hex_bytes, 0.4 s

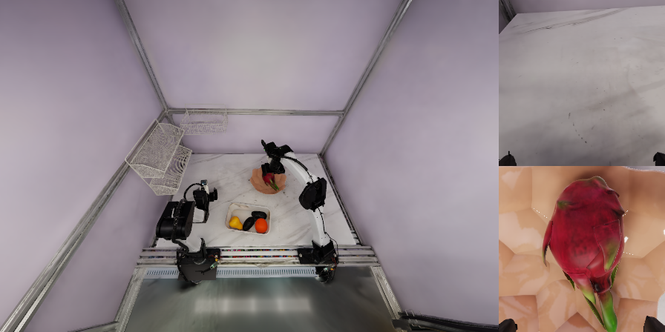R 150 741 565, -5 98 21, 98 1 18, 86. L -263 830 495, -14 42 90, 99 8 11, 93. Camera 890, 1 77 64, 100 -2 0

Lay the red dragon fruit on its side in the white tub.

89288480E81882975B000800800800800800800000
